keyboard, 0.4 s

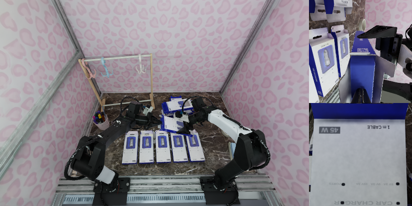R 147 713 410, -75 66 -1, 0 1 100, 89. L 30 675 410, 93 35 7, 35 -93 2, 0. Camera 876, 0 77 64, 100 0 0

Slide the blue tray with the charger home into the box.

R> a12 r1 s9 q2 x2 L> d6 f4 s11 k2 e2 j1
